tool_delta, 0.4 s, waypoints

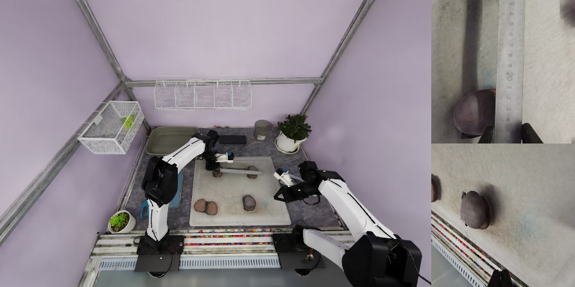R 286 679 225, -55 84 3, 81 52 27, 0. L 9 693 387, 38 92 -9, 1 -10 -99, 25. Camera 795, 0 77 63, 100 1 0

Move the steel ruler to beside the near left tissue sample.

R500500500500500500500 L447565473509506504485
